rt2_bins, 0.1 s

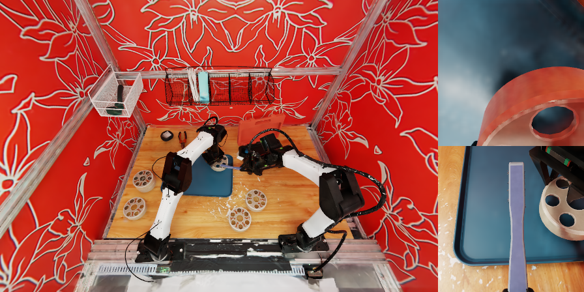R 311 -77 133, 12 75 -65, 99 -17 -1, 12. L 404 61 53, 3 -1 -100, 52 -85 3, 41. Camera -143 45 865, 64 -2 -77, -5 -100 -2

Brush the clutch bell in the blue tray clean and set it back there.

0 128 128 128 128 128 128 255 128 128 128 129 128 128 199
